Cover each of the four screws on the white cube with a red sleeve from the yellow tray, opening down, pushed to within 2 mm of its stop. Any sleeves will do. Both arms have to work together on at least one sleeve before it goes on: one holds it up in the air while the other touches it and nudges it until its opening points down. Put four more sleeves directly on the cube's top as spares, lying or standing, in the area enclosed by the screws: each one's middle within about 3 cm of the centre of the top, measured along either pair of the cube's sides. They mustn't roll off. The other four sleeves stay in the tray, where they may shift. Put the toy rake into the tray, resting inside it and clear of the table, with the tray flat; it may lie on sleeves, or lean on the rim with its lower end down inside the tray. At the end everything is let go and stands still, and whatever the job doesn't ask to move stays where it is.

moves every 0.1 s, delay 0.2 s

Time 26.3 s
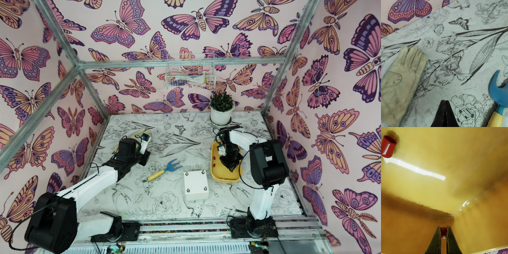C549 R552702346510597480590500545008 L443685368522566571587519455000

R495468478521493515500 L536498473483522510500
R490469478522493516500 L536497473483523509500
R487470478522493516500 L536495472484523509500
R483473477521493516500 L536494472484523508500
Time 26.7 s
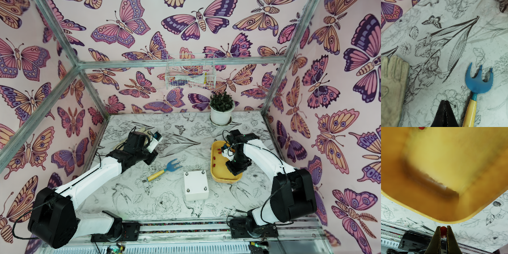C549 R552691336498600500587502550008 L456681363530577556573519434000

R479475477521493517500 L535494472484523508500
R474478476520492517500 L535495471484524507500
R470480475520492517500 L535495471484524507500
R466482476520494518500 L535496470485525506500
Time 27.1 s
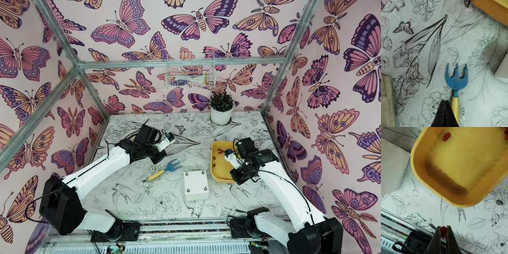C549 R549683326483596521583503556008 L468678359536585539555515418000

R464483479520496519500 L535496469485525505500
R462485483519497520500 L535497468485525505500
R461485489520500520500 L535497468484525504500
R459486495520502521500 L535500469484525503500
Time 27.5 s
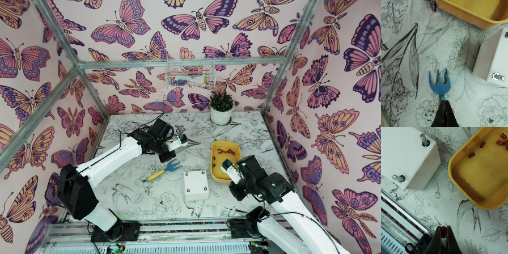C549 R538679314463587534573505568008 L481676353538590520533507406000

R458484500521505523500 L533502468484525503500
R456483507521507526500 L530510468484525503500
R453480511521508528500 L527515469484525502500
R451478516521508530500 L518517474485521501500
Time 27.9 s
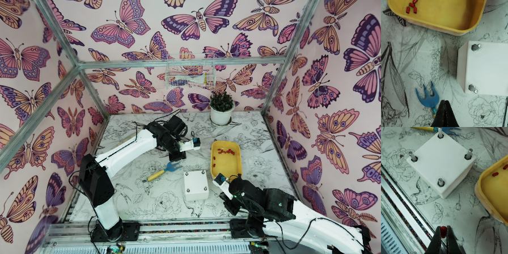C549 R527681307448576540563502578008 L494676349539592501509497400000

R450474518520506531500 L509515479488517501500
R460472517516506527500 L503507483491512500500
R462471515514503526500 L501500486493508499500
R464469513513500524500 L501497488495505499500
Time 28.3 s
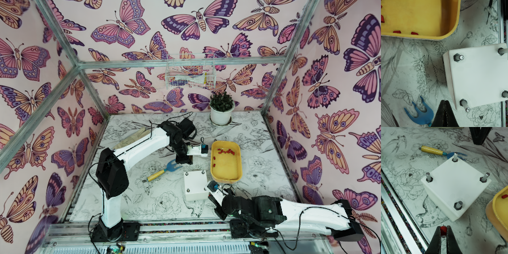C549 R516684308438559551563499577008 L499682345536592486493488401000

R467474512513499522500 L501497490495503500500
R471474510512498520500 L500498490495502500500
R478473509509499517500 L500498490495502500500
R481473508508500516500 L500499492496501500500
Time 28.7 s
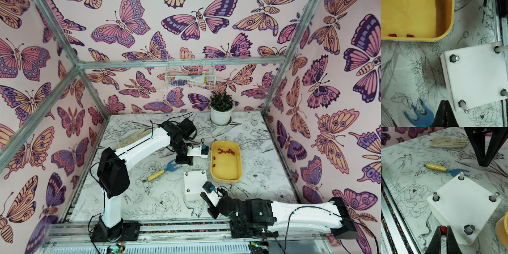C549 R508683310430547554561499579008 L499682344537592484490487401000

R482475506507499515500 L500500494497501501500
R483481505506499514500 L501500497
R485483505506499514500
R486481504505499514500
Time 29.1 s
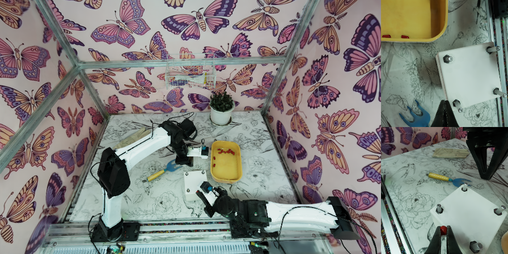C549 R504682312427540556560499580008 L499681342537591481488484402000

R488481503505499513500
R490481502504499512500
R492482502503500511500
R494482501503500510500
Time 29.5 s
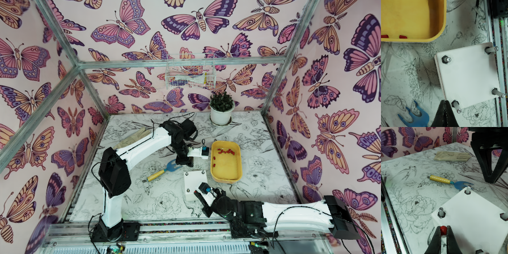C549 R502683312425537556560499580008 L499682342536591480488483402000

R494482502502500509500
R495483502502500509500
R495484502502500509500
R495484501502500509500
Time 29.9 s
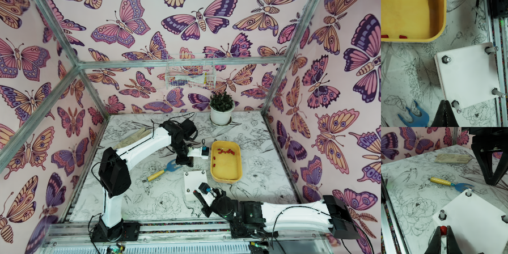C549 R502683312425535556559500581008 L499682342536591480488483402000

R496485501502500508500
R497487501502500506500
R498490501501500504500
R499495501
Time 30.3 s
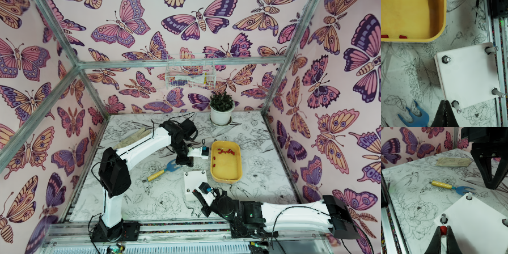C549 R501680312423530556559502581008 L499682342536591480488483402000

hold
hold
hold
hold
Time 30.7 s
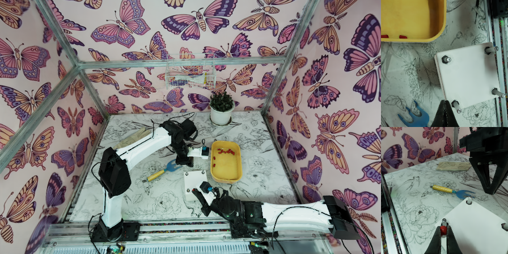C549 R501679312422529556559503581008 L499682342536591480488483402000

R496499504
R492498507500500498500
R491497506
R488493505
R487487505500499503500
R487485506501500504500
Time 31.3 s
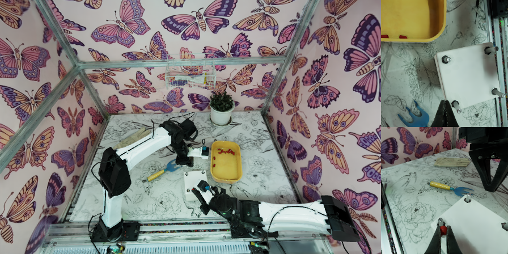C549 R500682314424533556560500580009 L499682342536591480488483402000

R488486505501499504500
R489489504501499504500
R490491505501499504500
R491492503500499504500
